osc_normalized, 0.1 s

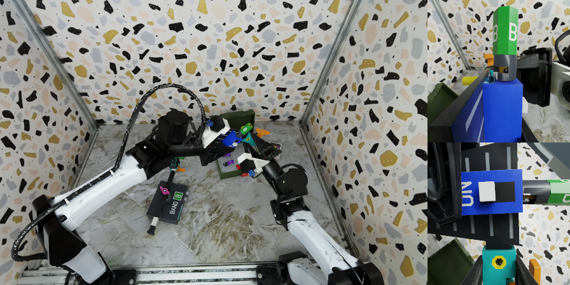R 325 -180 361, 81 50 31, 6 -59 80, 34. L 299 -108 372, 27 -92 -29, -96 -25 -12, 32. Camera -119 -55 884, 64 -2 -77, -3 -100 0

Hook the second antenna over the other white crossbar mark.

[0.000, 0.000, 0.000, 0.000, 0.000, 0.000, -0.01, 0.000, 0.000, 0.000, 0.001, -0.002, 0.004, 1.00]
